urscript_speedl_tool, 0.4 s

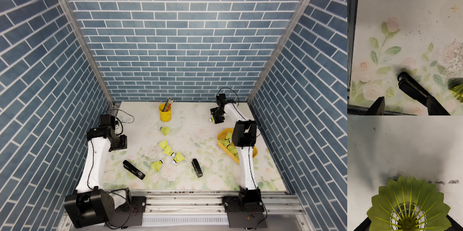R 316 854 688, -7 95 29, 25 30 -92, 71. L -287 694 368, -5 95 30, 99 0 17, 52. Camera 883, 0 77 64, 100 0 0

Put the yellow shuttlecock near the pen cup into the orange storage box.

speedl(in_tool([0.000, 0.000, 0.001, 0.00, 0.00, 0.00]), a=5) # right
rq_move(56) # right
speedl(in_tool([0.000, 0.000, 0.000, 0.00, 0.00, 0.00]), a=5) # left
rq_move(109) # left
